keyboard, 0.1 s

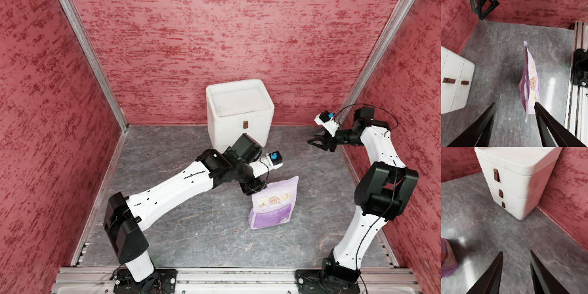R 380 667 598, -69 57 45, 54 -1 84, 42. L 134 628 383, 60 75 27, 29 11 -95, 65. Camera 879, 1 77 64, 100 -1 0

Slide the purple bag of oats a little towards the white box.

L> a6 r2 s1 z5
